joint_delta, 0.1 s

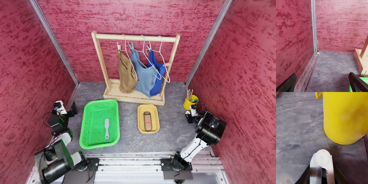R joints -41 108 47 9 -36 -36, 365 -493 16, 75 12 -65, 15 -99 -1, 37. L joints 33 69 18 50 21 0, 332 451 207, 98 21 -2, 21 -98 1, 92. Camera -120 -26 899, 64 -3 -77, 0 -100 3

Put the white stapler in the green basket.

R493451492454495492487 L500500500500500500501
